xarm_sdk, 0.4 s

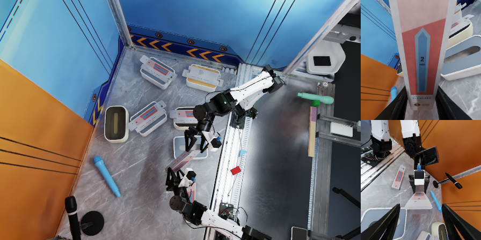R 224 12 300, 16 88 -44, 75 19 64, 79. L 299 109 176, 46 -84 -29, -74 -19 -64, 48. Camera 250 190 1299, 6 -28 -96, -98 -20 0
right.set_servo_cartesian([224.0, 12.2, 300.1, 124.8, -39.0, 146.2])
right.set_gripper_position(724)
left.set_servo_cartesian([298.9, 108.5, 175.5, -114.0, -45.4, -133.6])
left.set_gripper_position(435)

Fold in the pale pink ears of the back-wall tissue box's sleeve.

right.set_servo_cartesian([227.4, 7.9, 290.0, 124.5, -40.4, 148.5])
right.set_gripper_position(567)
left.set_servo_cartesian([298.9, 108.3, 175.7, -114.0, -45.4, -133.6])
left.set_gripper_position(333)
